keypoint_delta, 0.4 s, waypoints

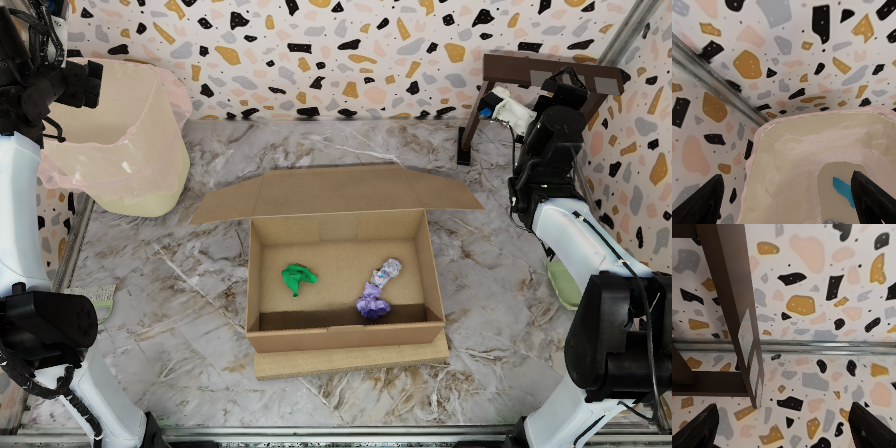R 383 560 571, 41 2 91, -1 -100 2, 88. L -435 481 561, -20 45 87, 91 42 -1, 85. Camera 850, 0 87 48, 100 0 0

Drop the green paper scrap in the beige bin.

R500500500500504500500495500 L504496498502502502495495501
